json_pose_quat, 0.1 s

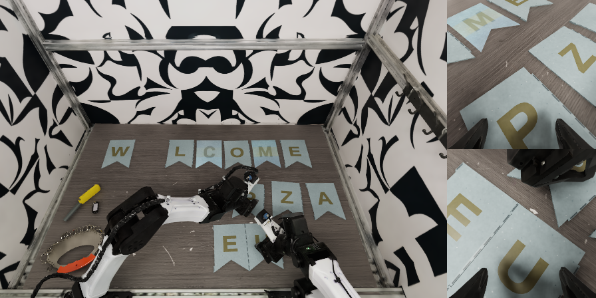R 185 -214 36, 44 38 -81, 65 -76 0, 77. L 354 -165 30, 54 -57 -62, -74 -68 -2, 76. Camera -115 -61 882, 63 -1 -78, 0 -100 1
{"right": {"position": [0.185, -0.214, 0.036], "rotation": [0.108, -0.893, -0.328, -0.288], "gripper": 0.077}, "left": {"position": [0.354, -0.165, 0.030], "rotation": [0.169, 0.821, -0.365, 0.404], "gripper": 0.076}}

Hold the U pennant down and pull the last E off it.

{"right": {"position": [0.185, -0.215, 0.036], "rotation": [0.107, -0.893, -0.328, -0.289]}, "left": {"position": [0.351, -0.163, 0.029], "rotation": [0.169, 0.823, -0.365, 0.402]}}
